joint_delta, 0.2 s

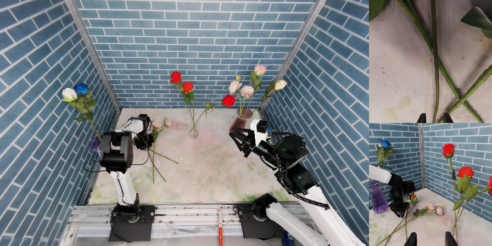R joints 24 36 48 -11 -24 0, 215 -137 398, 67 74 0, 74 -67 0, 28. L joints -2 111 78 -58 1 -30, 349 290 54, -1 0 -100, 47 -88 0, 17. Camera -145 73 876, 65 -2 -76, -1 -100 1

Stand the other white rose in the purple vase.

R500500500500500500499 L498509470554503497499
